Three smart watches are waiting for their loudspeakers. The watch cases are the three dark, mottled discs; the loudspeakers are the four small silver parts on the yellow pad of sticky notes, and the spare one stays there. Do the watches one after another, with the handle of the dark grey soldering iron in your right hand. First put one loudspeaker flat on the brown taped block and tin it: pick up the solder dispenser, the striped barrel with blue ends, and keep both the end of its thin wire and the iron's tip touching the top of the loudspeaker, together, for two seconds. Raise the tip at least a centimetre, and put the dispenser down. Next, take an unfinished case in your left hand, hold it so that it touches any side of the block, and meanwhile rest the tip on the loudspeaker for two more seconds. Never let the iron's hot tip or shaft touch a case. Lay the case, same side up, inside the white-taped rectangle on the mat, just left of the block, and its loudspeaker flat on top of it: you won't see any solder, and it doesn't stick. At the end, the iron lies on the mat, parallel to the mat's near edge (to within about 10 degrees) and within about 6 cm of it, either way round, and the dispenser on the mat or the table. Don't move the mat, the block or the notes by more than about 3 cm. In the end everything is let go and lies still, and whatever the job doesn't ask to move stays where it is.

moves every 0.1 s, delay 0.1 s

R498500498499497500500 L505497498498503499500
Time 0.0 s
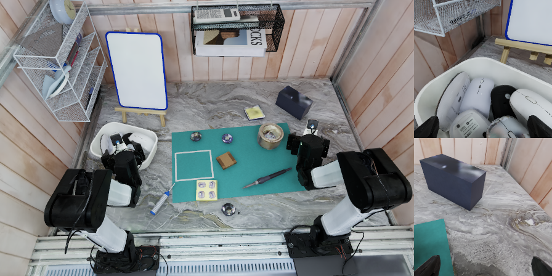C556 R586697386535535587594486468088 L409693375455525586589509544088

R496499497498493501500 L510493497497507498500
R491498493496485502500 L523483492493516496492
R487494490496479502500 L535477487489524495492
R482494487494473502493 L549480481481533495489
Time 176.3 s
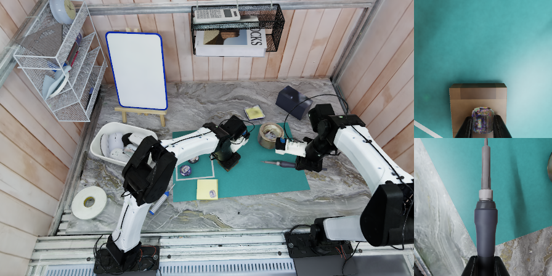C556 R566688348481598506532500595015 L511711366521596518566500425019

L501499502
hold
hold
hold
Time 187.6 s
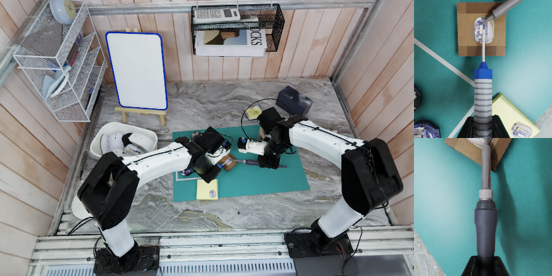C556 R539702357483598506532500595015 L494705352523595520567500426016

L496503497
L496503497
L496503497
L497503497
L497503498
L497503498
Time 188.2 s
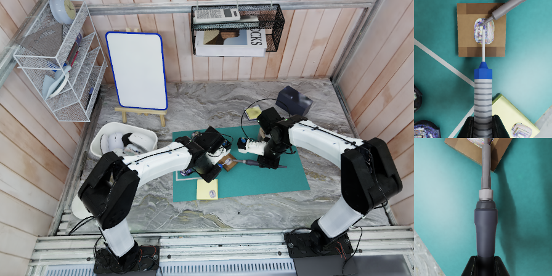C556 R539702357483598506532500595015 L494705352522595520567500426016

L497503498
L498503498
L498503497
L498503497
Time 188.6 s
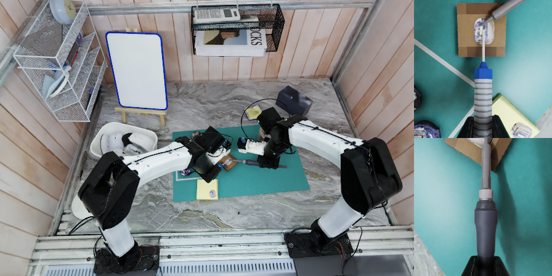C556 R539702357483598506532500595015 L494705352522595520567500426016

L498503498
L498502498
L498502498
L498502498
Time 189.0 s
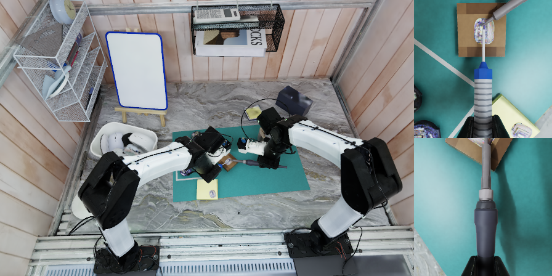C556 R539702357483598505532500595015 L494705352522595520567500426016

L498502498
L498502498
L498502498
L498502498
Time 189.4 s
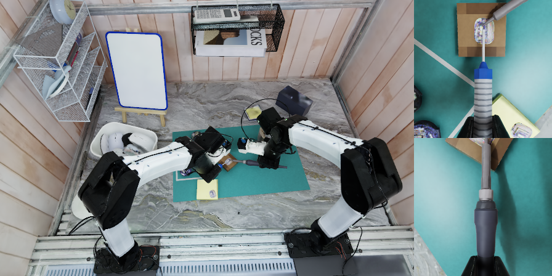C556 R539702357483598505532500595015 L494705352522595520567500426016

L498502498
L498502498
L498502498
L498502498
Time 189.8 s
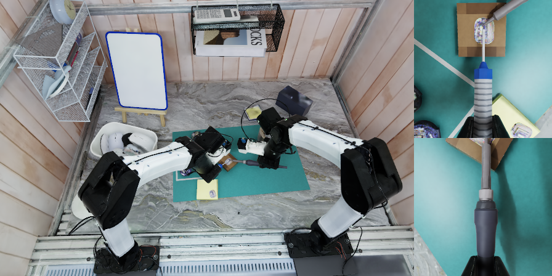C556 R539702357483598505532500595015 L494705352522595520567500426016

L498502498
L498502498
L498502498
R499497501502500501490 L499499499500500500490
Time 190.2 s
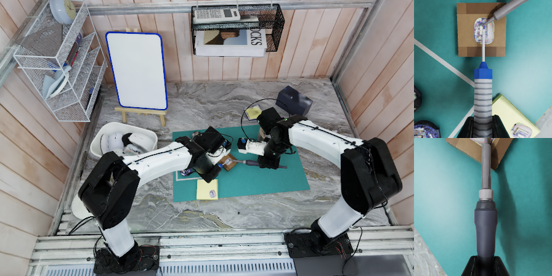C556 R539702357483598505532501595015 L494705352522595520567500426016

R499494502503500501490 L500495499501500499490
R499487503505500502490 L501489500502500497490
R498481504507500504490 L502482502504500496490
R498472506511500505490 L500471502507499493490
R497466508513500506490 L498461501510499490490
R503470505511500505490 L483462494512497489490
R509477502508500504490 L473464491514495486490
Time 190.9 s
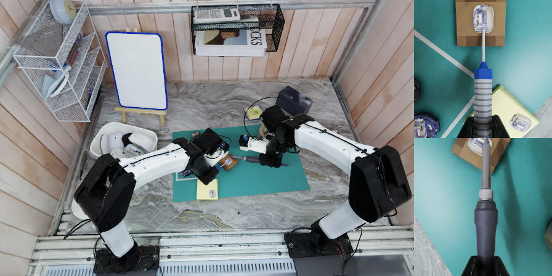C556 R539696357480597512532495595015 L491704348521596519567500426016

R521484496503499501490 L459469488518491484490
R530489490500499500490 L451472488521489481490
R537492484497499499490 L448474488523488480490
R539494479496498499490 L448474490525488481490
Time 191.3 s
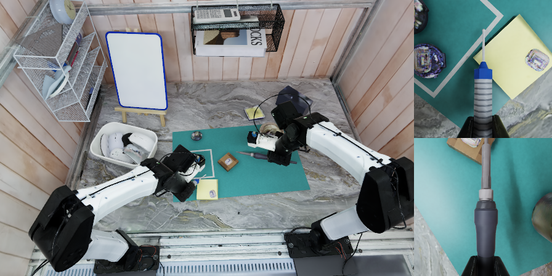C556 R546691357480597515534493594015 L470705334521595523573500432016

R539495477494497499490 L455475494525490482490
R537496476494496498490 L459478494523493485490
R531497478495495499490 L474490497517498489490
R525497480496495499490 L486502499513501492490
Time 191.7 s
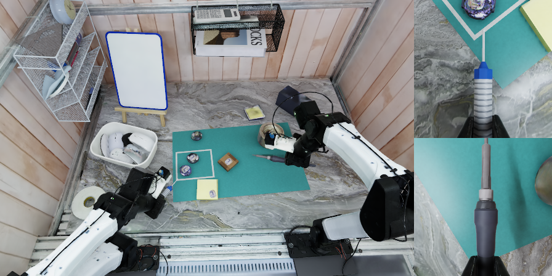C556 R560688352483598510536497593015 L449704327525587542584501446016

R516498484497495500490 L501509503510505494490
R510500487497496501490 L508507510511506494490
R504500491499496501490 L512497520514505493490
R501500494500497501490 L512494523514504493490
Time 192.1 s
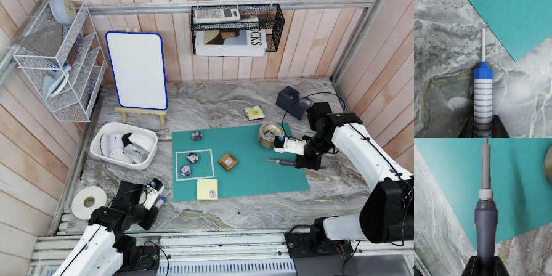C556 R566688349484598506534499594015 L445713321526589538584499446016

R498500496 L509495519512502494490
R498500497 L507497516510502496490
R498500497 L505498512508501497490
R498500497 L504498510507501497490
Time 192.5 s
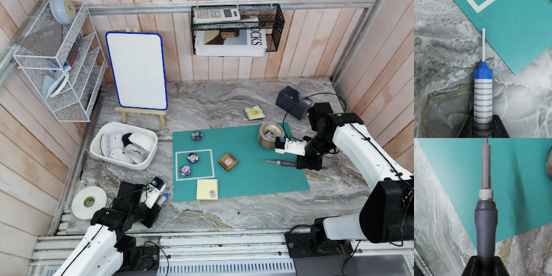C556 R566688349484599506532500595015 L447714324529586543583499445016

R498500497 L503498508506501498490
R499500498 L502497506505501498490
L501497505505500499490
L501497505505500499490
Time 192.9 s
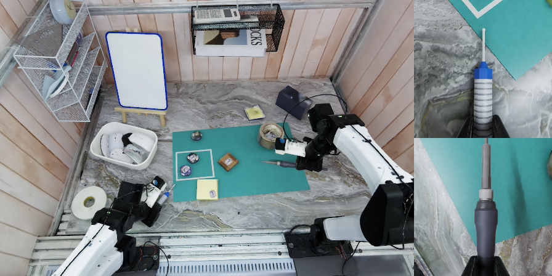C556 R566688348483598506531500595015 L447714325530585544583499444016

L501497505505500499490
L501497504504500499490
L501497504503500499490
L501496504
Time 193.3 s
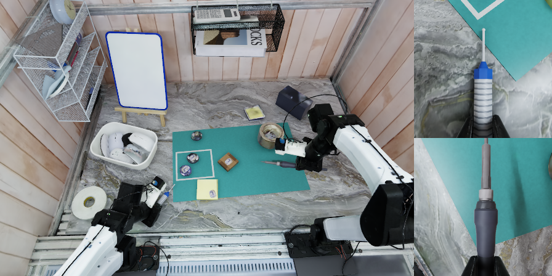C556 R566688348483598506531500595015 L447714325531584545583500444016

L501497504
L501496504
L501497504
L501497503
L501497503
L501496502502500499520
L501496501502500499520
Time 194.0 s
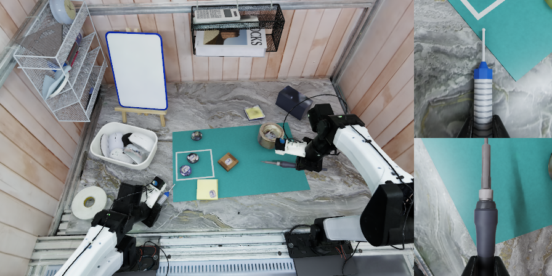C556 R566688348483598506531500595015 L447714325531584545583500444017

L501496501502500499517
L501493503
L501486504
L502479504
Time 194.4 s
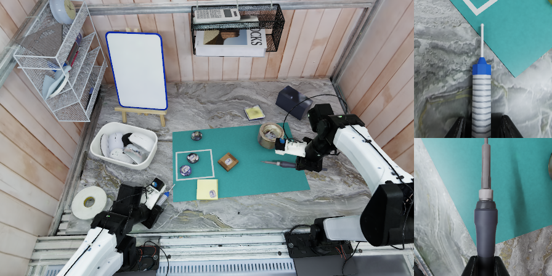C556 R566688348483598506531500595015 L447715324531584545583500444035

L503463507
L505447512504501499500
L512447528505503499500
L517459538503504499500
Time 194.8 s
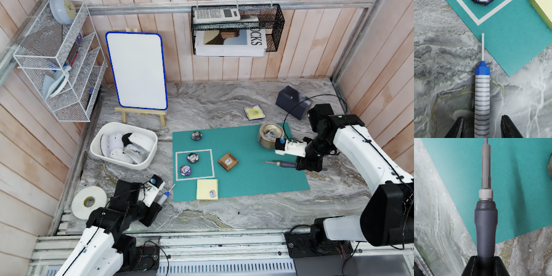C556 R566688348483598506531500595015 L447706325530584545583500444035

L525479554501507499509
L534483573505509498509
L543478591511511496510
L549472601515512493506
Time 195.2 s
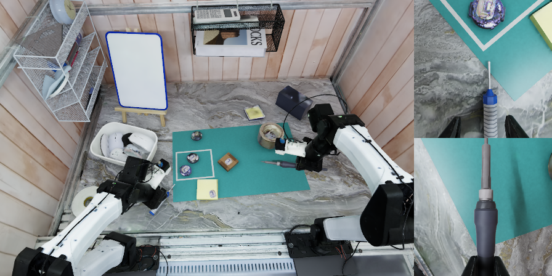C556 R566688348483598506531500595015 L451706337528590533581497441044

L551469603516512492508
L551470601515513492506
L551475596512513493509
L550479591510514494506
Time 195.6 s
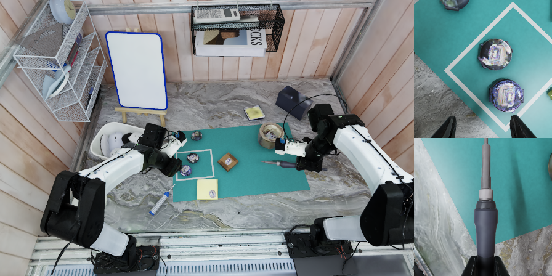C556 R566688348483598506531500595015 L463704365532588534575498434055

L547482582508513494507
L543485572506512495500
L535494552503511496500
L529503537502509496500
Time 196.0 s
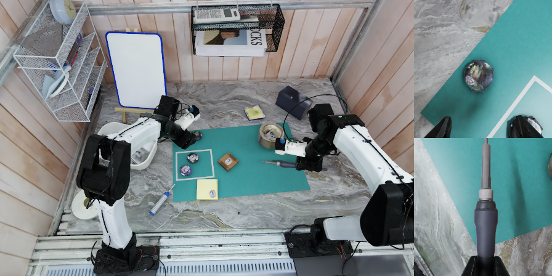C556 R566688348483598506531500595015 L474701392538585537568501427063

L521509518500507497500
L517509509501505497500
L515501506502505496500
L515494507503504496500
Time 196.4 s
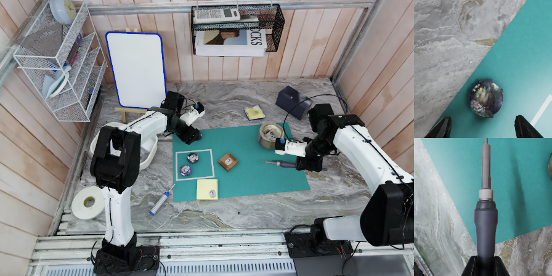C556 R566688348483598506531500595015 L476706397538586533566500424063

L514494508503504496500
L514494508503503496500
L514494508503503496500
L514493508503503496500
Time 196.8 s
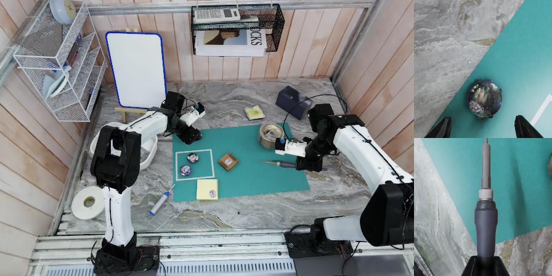C556 R566688348483598506531500595015 L477706397539586533565500424063

L512493508503503496500
L508493507503502497500
L504495505503501498500
L502497503
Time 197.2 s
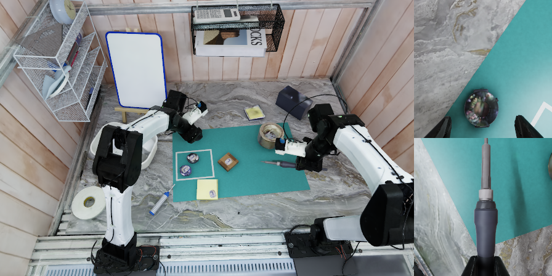C556 R566688348483598506531500595015 L479705398542584533563499422063

L501499502
hold
hold
hold
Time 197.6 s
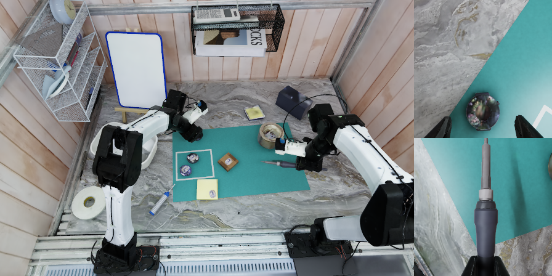C556 R566688348483598506531500595015 L480705399543584534563500422063

hold
L500506500
L501511501
L501516501
L500521500
L499520498
L498519497
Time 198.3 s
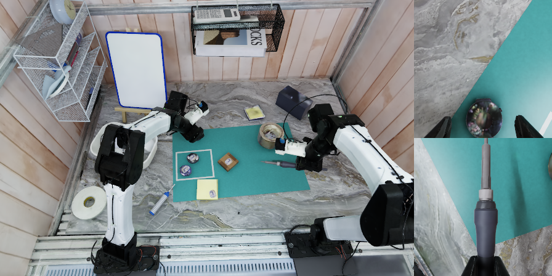C556 R566688348483598506531500595015 L481708400543583535563500422063

L498517496
L498515497
L498513496
L497512496
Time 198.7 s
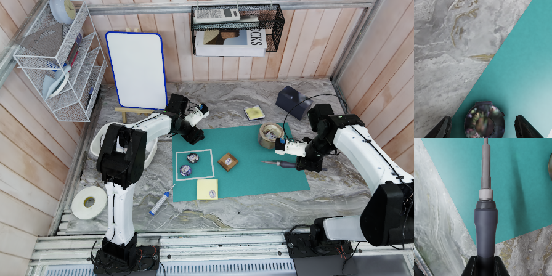C556 R566688348483598506531500595015 L481710401543583536563501422063

L497511495
L497510495
L497510494
L497510494
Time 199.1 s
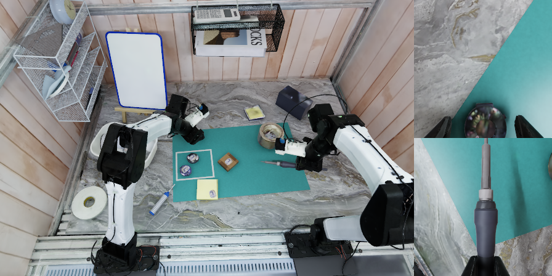C556 R566688348483598506531500595015 L481711401544582536563501422063

L497510494
L497508495
L498505497499499500466
L499502499500499500466
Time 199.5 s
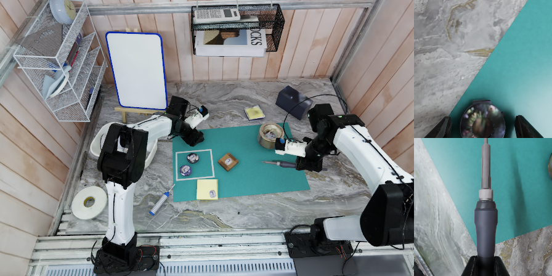C556 R566688348483598506531500595015 L481713400543583534563500422055

L499500500500499500482
L499499500500500500487
L499499500500500500487
L499499500500500500487
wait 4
L499492500
L498485500
L498467499
L499448498
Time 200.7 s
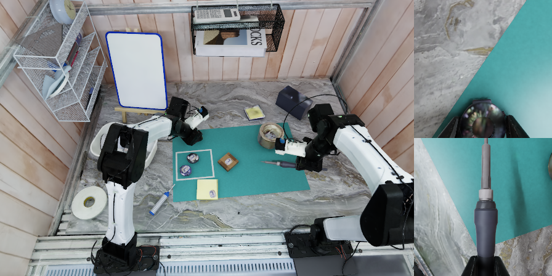C556 R566688348483598506531500595015 L481714399543584534563500422044

L502440489501499500490
L505437482503498499490
L511453459503497499490
L515474438501497500490
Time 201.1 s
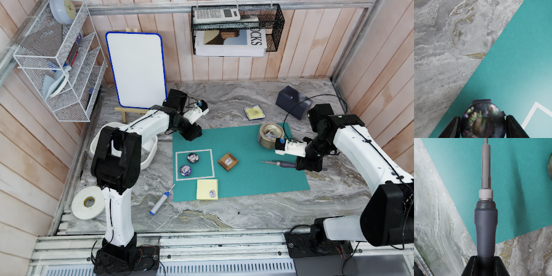C556 R566688348483598506531500595015 L481701396543583534563500422044

L521491424499496501490
L526492427502494500490
R495501502 L532489445505492498490
R491502504 L536488458507491497490
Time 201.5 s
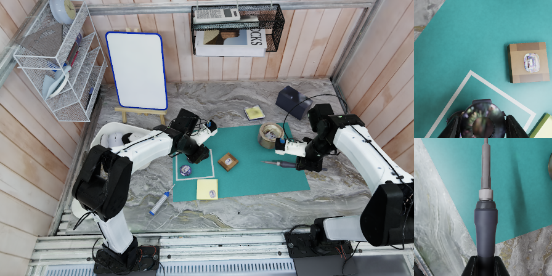C556 R566688348483598506531500595015 L489701368541587529562497421044

R479504508501501501490 L529498480507491496490
R468506512 L521511492506491496490
R458509517501502500490 L509516504505491497490
R455511521502503500490 L505516512505492497490
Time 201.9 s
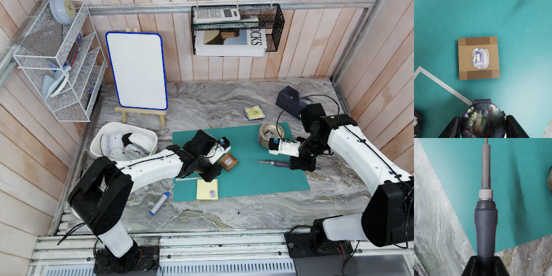C556 R559689348482598506529499596015 L498704355541586531563498423044

R454510524504504500490 L504514513505495498490
R455509527505505501490 L504512511505497498490
R462511526505506501490 L504507510505497498490
R469514523504505501490 L504504510505498498490
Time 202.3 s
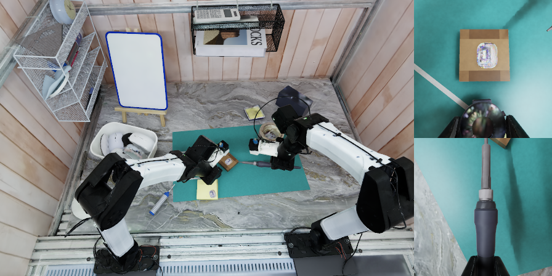C556 R545693352482598506528500596015 L498711357540585533566498425044

R479512519504505500490 L504502509504498498490
R485509516504504500490 L504501508504498498490
R490505512503503500490 L502500507503498499490
R494503510 L502499506503498499490
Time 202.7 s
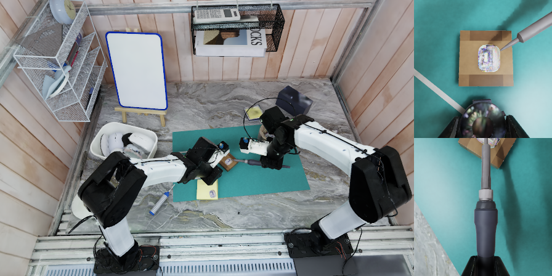C556 R540697355482598508531498595015 L499712358541584535567498426044

R495502507 L501498505
R496502506 L501498505
R496502506 L501498505
R496502506 L501498504
